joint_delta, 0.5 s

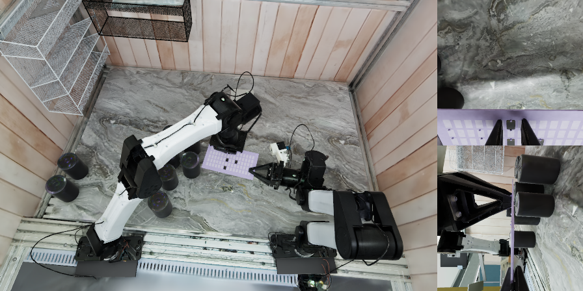R joints -1 76 7 45 -75 61, 210 -146 123, 26 96 -9, 6 -11 -99, 1. L joints -53 132 131 -83 0 -37, 278 -75 133, 7 -10 -99, -29 -95 7, 18. Camera -120 -24 871, 49 -2 -87, -2 -100 1

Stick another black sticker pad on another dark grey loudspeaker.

R497504502499492493499 L501492484509504501482
